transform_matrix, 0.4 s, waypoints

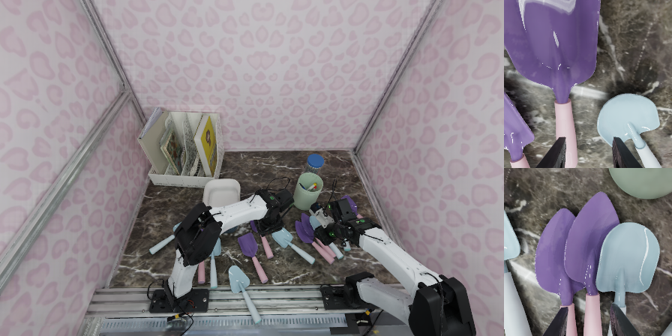R 221 -229 69, 33 21 -92, 51 -86 -2, 33. L 230 -24 64, 3 -11 -99, 31 -94 11, 40. Camera -119 60 894, 64 -2 -77, -2 -100 1
right matrix: 0.795 0.506 0.334 0.221 0.459 -0.862 0.213 -0.229 0.395 -0.016 -0.918 0.069; gripper: 0.033
left matrix: 0.950 0.311 0.026 0.230 0.312 -0.944 -0.107 -0.024 -0.009 0.110 -0.994 0.064; gripper: 0.040

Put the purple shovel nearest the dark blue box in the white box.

right matrix: 0.829 0.477 0.294 0.210 0.449 -0.879 0.161 -0.241 0.335 -0.002 -0.942 0.064; gripper: 0.031
left matrix: 0.955 0.297 0.000 0.223 0.297 -0.955 -0.009 -0.003 -0.003 0.009 -1.000 0.062
